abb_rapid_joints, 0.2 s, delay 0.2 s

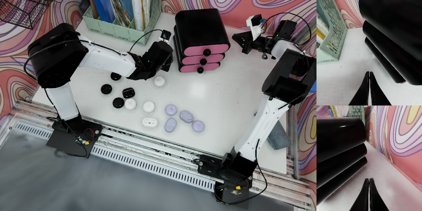R joints -9 143 110 -16 -66 -45, 583 -246 93, 43 85 -31, 89 -45 1, 0. L joints -44 106 55 14 -31 -20, 396 41 89, 85 -10 -52, -13 -99 -2, 0. Camera -96 -66 696, 38 10 -92, 28 -96 0
T_ROB_R: MoveAbsJ [-9.4,142.5,110.4,-15.7,-65.6,-45.3], vmax, fine, tool0;
T_ROB_R: g_MoveTo 0.0;
T_ROB_L: MoveAbsJ [-44.2,105.6,55.3,13.6,-31.1,-19.7], vmax, fine, tool0;
T_ROB_L: g_MoveTo 0.0;

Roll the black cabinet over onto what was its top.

T_ROB_R: MoveAbsJ [-8.3,149.3,120.3,-22.7,-73.5,-48.7], vmax, fine, tool0;
T_ROB_L: MoveAbsJ [-45.3,107.7,58.9,10.8,-32.9,-21.5], vmax, fine, tool0;
